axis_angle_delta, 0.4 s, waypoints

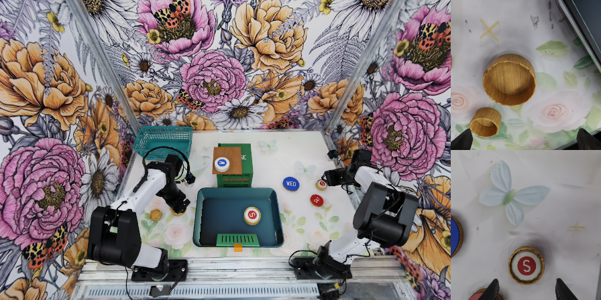R 353 -423 93, 50 11 -86, 20 -98 -1, 50. L 230 265 103, -2 2 -100, -67 -74 0, 93. Camera -133 47 886, 64 1 -77, -1 -100 -2

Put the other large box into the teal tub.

right position: 0.0 0.0 0.0; gripper: 4.9
left position: 2.0 0.7 -2.0; rotation: -0.47 -0.58 -0.66 1.5; gripper: 9.3
